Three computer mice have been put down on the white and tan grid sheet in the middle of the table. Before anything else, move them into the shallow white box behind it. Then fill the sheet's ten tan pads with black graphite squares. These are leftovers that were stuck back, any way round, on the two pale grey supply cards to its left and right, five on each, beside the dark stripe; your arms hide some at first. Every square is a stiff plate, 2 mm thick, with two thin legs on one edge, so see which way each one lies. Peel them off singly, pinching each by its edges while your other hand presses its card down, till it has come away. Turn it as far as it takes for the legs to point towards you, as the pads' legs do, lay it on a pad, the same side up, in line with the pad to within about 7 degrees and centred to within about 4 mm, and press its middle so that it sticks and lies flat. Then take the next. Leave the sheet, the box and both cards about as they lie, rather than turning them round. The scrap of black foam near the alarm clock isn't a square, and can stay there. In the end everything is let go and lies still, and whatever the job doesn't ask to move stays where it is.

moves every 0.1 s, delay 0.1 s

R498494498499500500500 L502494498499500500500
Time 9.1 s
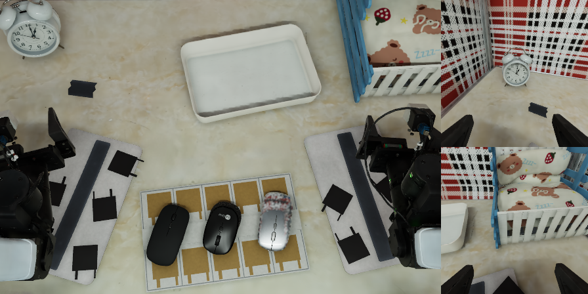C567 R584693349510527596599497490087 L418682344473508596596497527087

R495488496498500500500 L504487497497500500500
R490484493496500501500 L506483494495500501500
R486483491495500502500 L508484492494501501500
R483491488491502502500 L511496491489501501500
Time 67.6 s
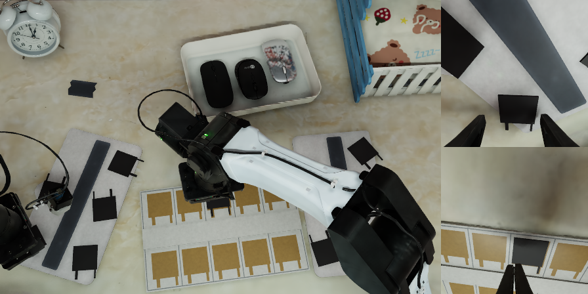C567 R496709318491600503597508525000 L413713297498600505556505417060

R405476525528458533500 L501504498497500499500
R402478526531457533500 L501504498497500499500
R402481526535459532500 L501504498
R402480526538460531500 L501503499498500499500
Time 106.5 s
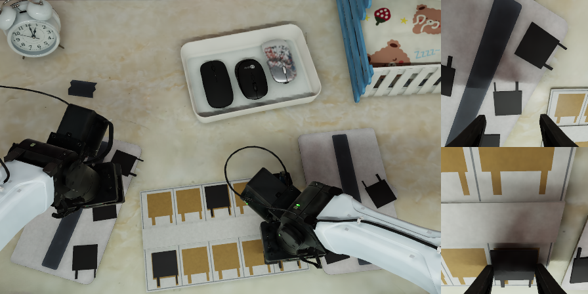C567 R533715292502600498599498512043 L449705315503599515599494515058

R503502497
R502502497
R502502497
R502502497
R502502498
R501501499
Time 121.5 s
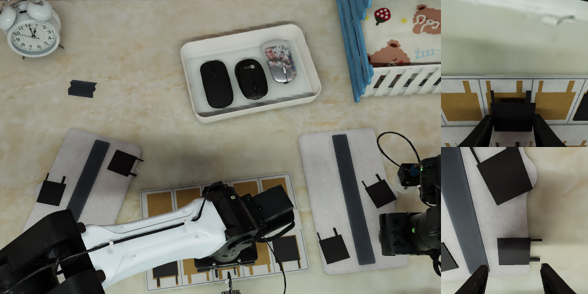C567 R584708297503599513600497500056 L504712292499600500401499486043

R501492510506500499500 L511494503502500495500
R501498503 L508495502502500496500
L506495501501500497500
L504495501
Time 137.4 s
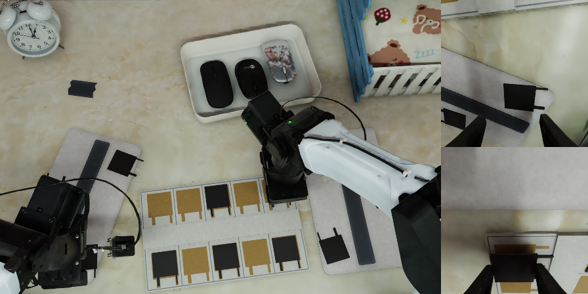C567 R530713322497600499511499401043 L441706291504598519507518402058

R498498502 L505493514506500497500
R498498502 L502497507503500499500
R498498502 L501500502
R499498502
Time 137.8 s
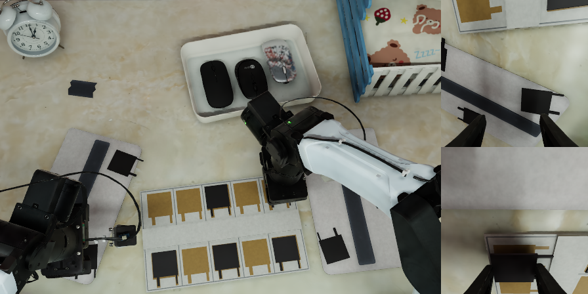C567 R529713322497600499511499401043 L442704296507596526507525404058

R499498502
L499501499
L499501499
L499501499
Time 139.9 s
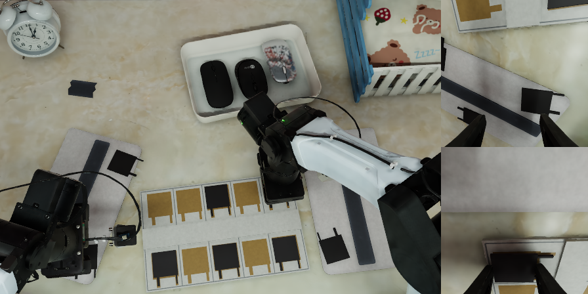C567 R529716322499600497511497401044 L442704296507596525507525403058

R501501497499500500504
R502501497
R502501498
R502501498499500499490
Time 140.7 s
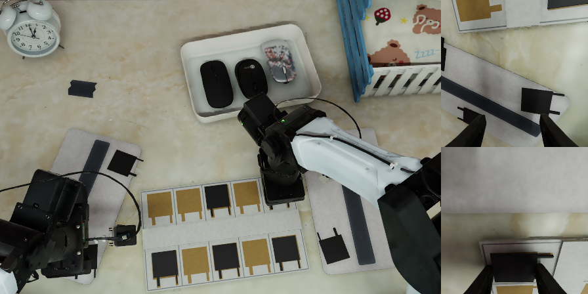C567 R529716322499600496511496401044 L442704296507596525507525403058

R500500500500500500490
hold
R500500501500500500514
R500500501500500500509
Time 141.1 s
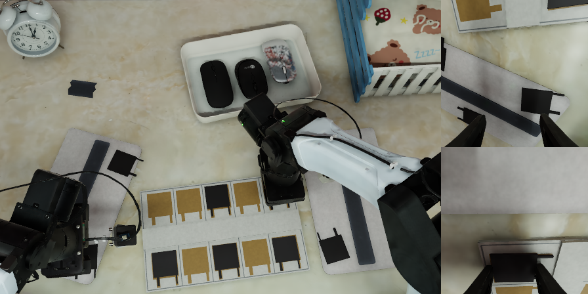C567 R529716322499600495511496401046 L442704296507596525507525403058

R500500501500500500505
R499500502
R500500502
R500500502
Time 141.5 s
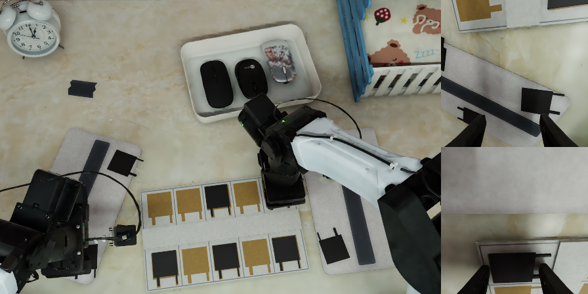C567 R529716321499600495511495401052 L442704296507596525507525403058

hold
R498488505504500502500
R496477507507500504500
R495471508508500505500
R495467509510500506500
R496475507507500505500
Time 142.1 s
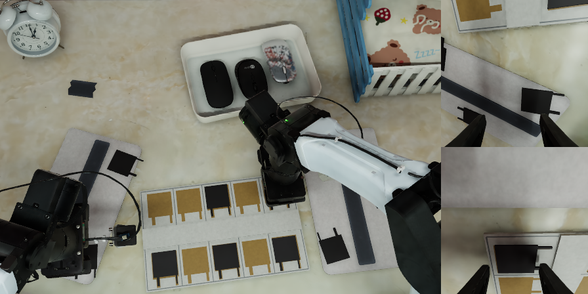C567 R528711323496600500511500401052 L442704296507596525507525403058

R498484504505500503500
R498497501501500500460
R498505500499500499460
R498507499498500498468
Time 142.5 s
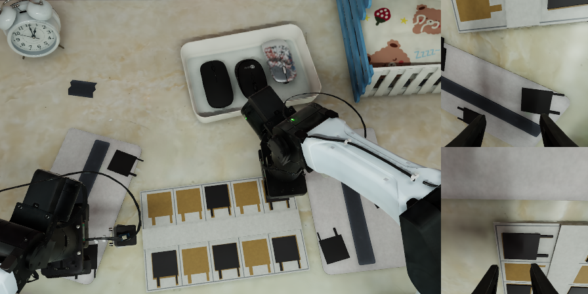C567 R528709323494600502511503401013 L442704296507596525507525403058

R499510498497500497487
R499512498497500497500
R499511498497500497500
R499511498497500497500
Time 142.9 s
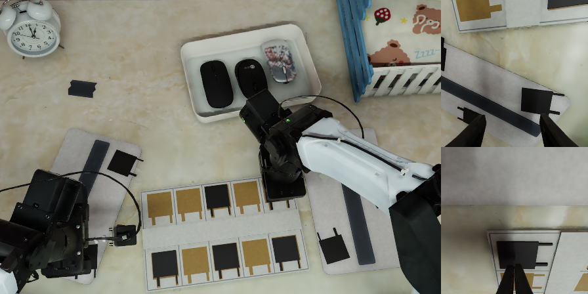C567 R529713322497600498511499401000 L442704296507596525507525403058

R499512498497500497500
R499512499
R498512499499500498500
R498513499
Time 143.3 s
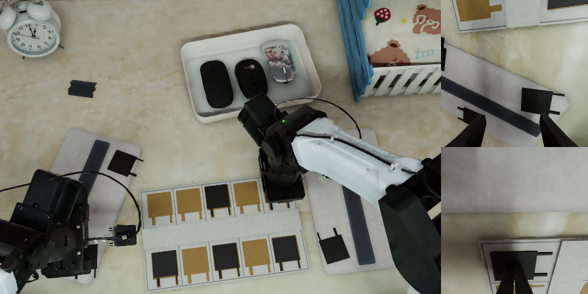C567 R529716322499600496511496401000 L442704296507596525507525403058

R499513499
R499513499
R499513499
R497499502501500500500
R495485504504500502500
R493473507507500505500
R491460510511500507500
R486458510510495508500
R483462508508491507500
R474474506505479507500
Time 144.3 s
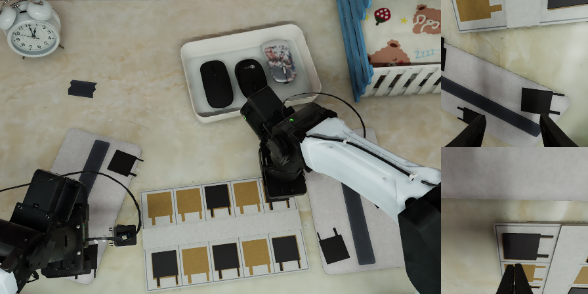C567 R527708324494600503513503401000 L442704296507596525507525403058

R465482504503469508500
R454487503504456511500 L501502499499500500500
R446492504505448513500 L501505498497499501500
R441496504508443514500 L500508496495499501500
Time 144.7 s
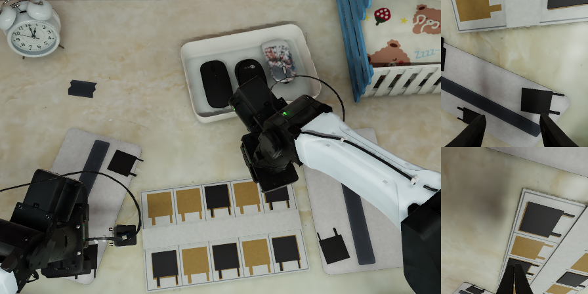C567 R516703325483599503546510412000 L442704295507597524507524403058

R438495506511440515500 L500511495493499502500
R436492507515440517500 L499512494493499502500
R435490508518440519500 L498513494492499503500
R434490508521440520500 L498512494492499503500
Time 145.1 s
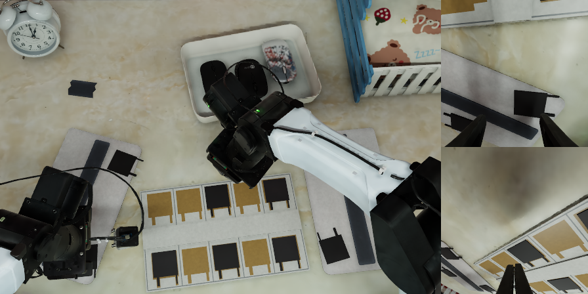C567 R503704326473596498580522445000 L442708294504598517507517402058

R434489508523441520500 L498512493492500503500
R432489509526442521500 L498510494493500502500
R432488508529443522500 L499509495494500502500
R432487508531444523500 L499508495495500502500
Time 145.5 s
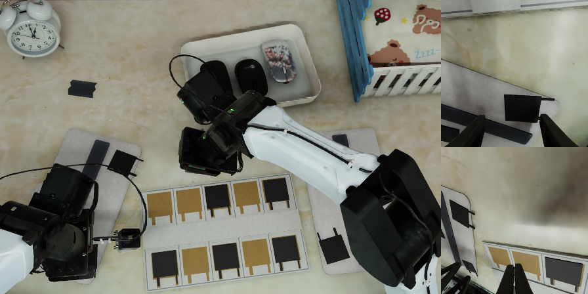C567 R487705327459591496591541500000 L441712292502600508507508401058

R432486508533445524500 L499507495496500502500
R431485509536447525500 L499506496496500501500
R431484508538449526500 L499506496496500501500
R432483507540450526500 L498505495496499501500
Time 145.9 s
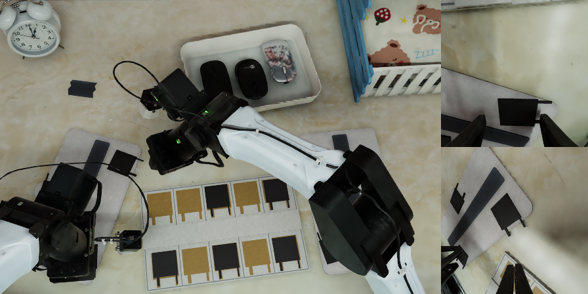C567 R470706330445583495568549554000 L441714290500600503507503400058

R431482507542452527500 L499504496497500501500
R433482506543455527500 L499503496
R435483505543457527500 L499504496
R445494503538464523500 L499503497498500501500
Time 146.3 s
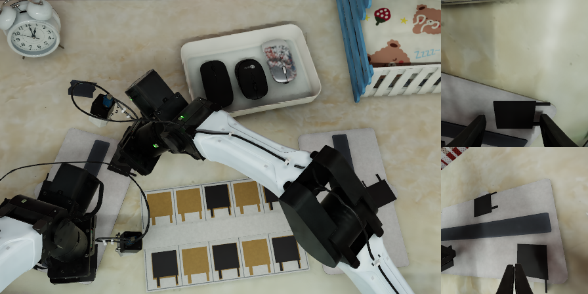C567 R453706333431572495527532591000 L441714290499600501507501400058

R454504502532471521500 L499504496
R470511499521480515500 L499504496
R479511499514487512500 L499503497
R483499500509492510500 L499503497
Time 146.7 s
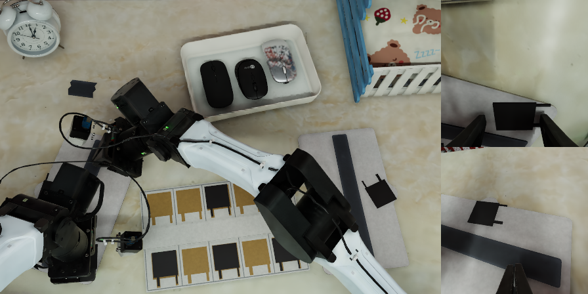C567 R443713334424565494500509600000 L441715290499600500507500400058

R485489500506494510500 L499502496
R487488498504495509500 L499502496
R489490496502495507500 L499502496
R490491496502496506500 L498502496
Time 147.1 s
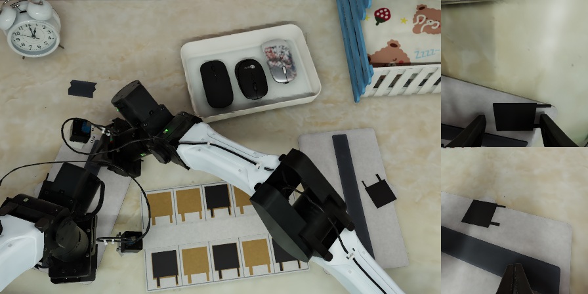C567 R441714335422562495497503600000 L441715290499600500507500400058

R491492495501496506500 L498502496
R491493496501497505500 L498502496
R493496497501497504500 L499502497
R496499498 L499501498
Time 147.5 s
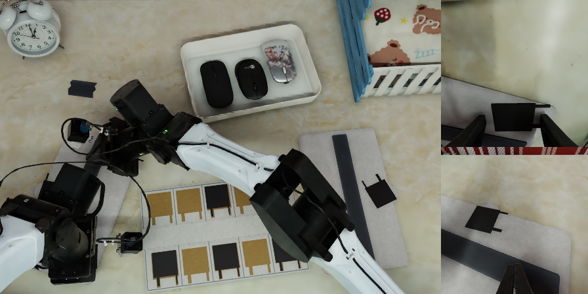C567 R440712334419559494494502600000 L441715289499600500507500400058

hold
R499498501
R499496502
R500496502
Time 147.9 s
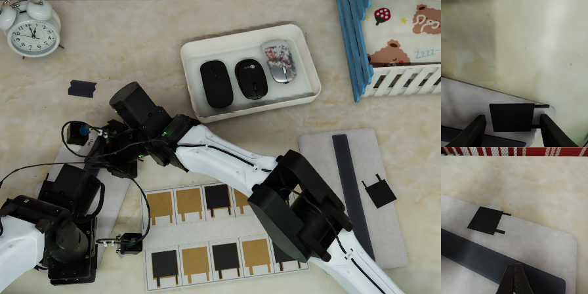C567 R439713333419558493493502600000 L440716289499600499507500400058

R500497502
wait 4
R501508501 L500501499499500500500
R501516501 L500503498
R504525498 L500503498
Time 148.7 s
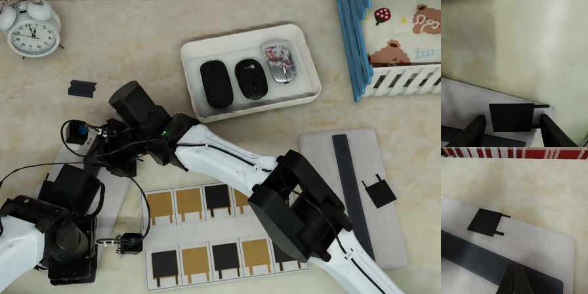C567 R439712334418557493493501600000 L440716289499600499507499400058

R508533496 L500503498
R509530495 L500503498
R507521497 L500503498
R507519498498501497500 L500502498
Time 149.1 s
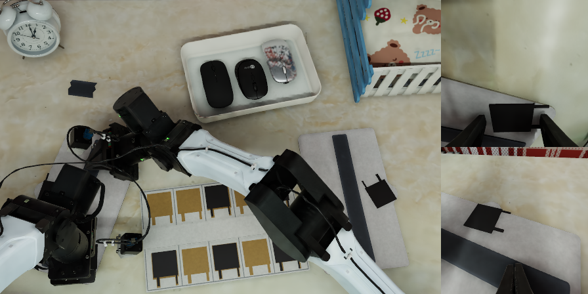C567 R439715333417555493492500600000 L440716289499600499507499400058

R508519497497502496500 L499502498
R508519497497502495500 L499502499498500500478
R508520497497502495500 L500502499498500500478
R508519497497502494500 L500502495497500500488
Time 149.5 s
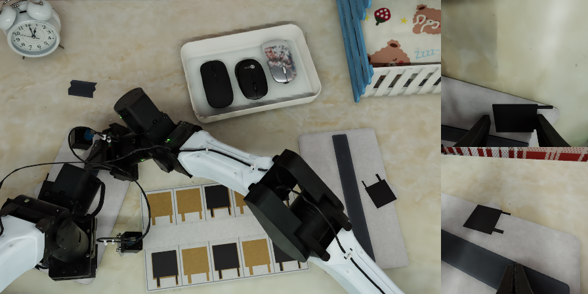C567 R438715334416554494492499600000 L440716290498600501507501400046

R508519497497502494500 L500502494497500500494
R508518497496502494500 L500502494497500500494
R508518497496501494500 L500502494497500500494
R508518496496501494500 L500502494497500500504
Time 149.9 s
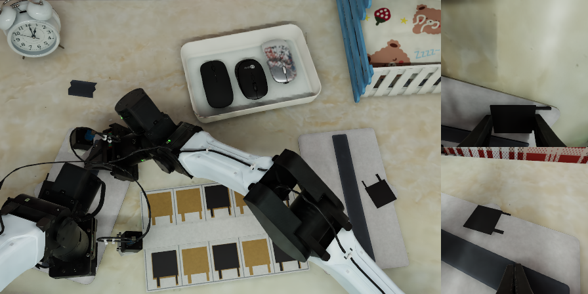C567 R438715334415553494491498600000 L440716290498600501507501400043

R508518496496502494500 L500502494
R507516497497501494500 L500498497500500499500
R507516497497501494500 L501495500502500498500
R507516497496501494500 L502491503505500497500
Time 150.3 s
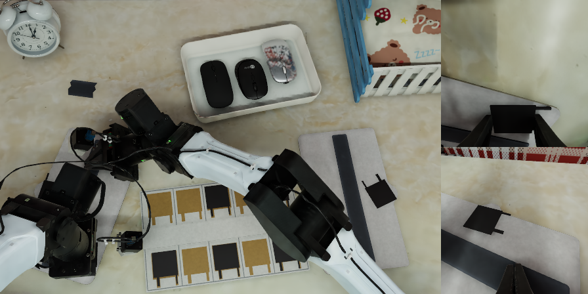C567 R438715334415552494491498600000 L440716290498600501507501400043

R507516497496502494500 L504487505507500497500
R507516497496502494500 L505483509510500496500
R507516497496501494500 L506480513512500495500
R507516497496501494500 L505478511509500496500
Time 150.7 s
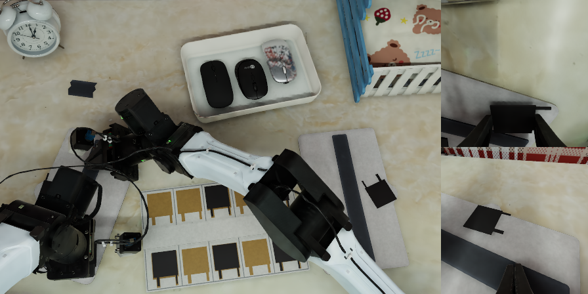C567 R438715334415552494491498600000 L441714290500600506507506400043

R507516497496501494500 L504476508506500497500
R502506501498501496500 L504476506504500498500
R497496504499501497500 L504474509504500498500
R497489504 L505474511505500497500
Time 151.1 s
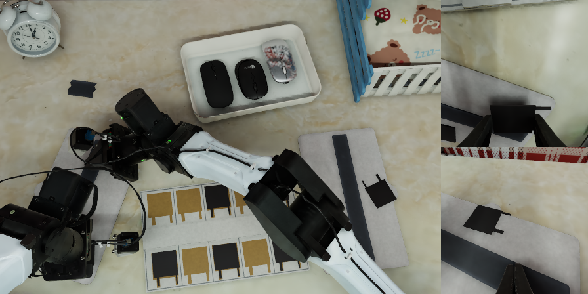C567 R439715333416554493491499600000 L440710290501600508507508401043

R496483504 L505474510505500497500
R498465502500501499500 L506478511505500497500
R499446501500500500500 L509482512505500497500
R507423501500501500500 L512485515504499497500
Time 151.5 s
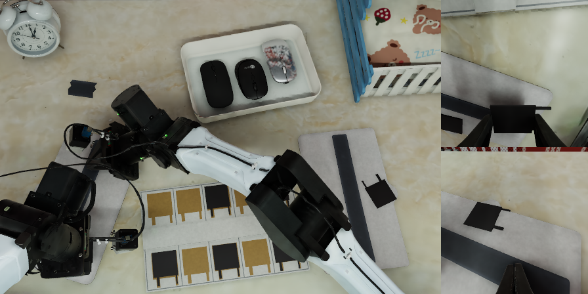C567 R440715333421561492494504600000 L441707291501600509507508401043

R514402502500502501500 L516486517504499498500
R533401505501504501500 L519487520504499498500
R547402509503506503500 L521487523504498497500
R563421512503509501500 L522487525505498497500
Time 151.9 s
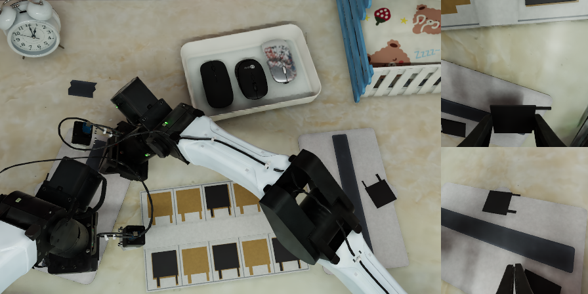C567 R453706329432572488499516599000 L444707292500600505507505400043

R569441515503510500500 L523487527506497497500
R568457514503510499500 L524487528506498497500
R566464512503510498500 L524487528506497497500
R563463510499517497514 L524487529506497497500
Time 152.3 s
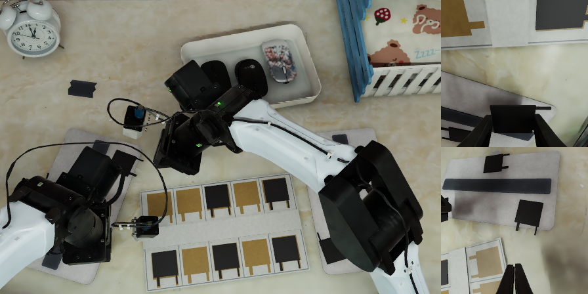C567 R478703329441580490515523596000 L449707296500600504507504400043

R562460511497524497508 L525487528506497497500
R560461511493535496510 L525487528506497497500
R560465511490543495500 L525487528505498497500
R559470511489549495512 L525487528505498497500
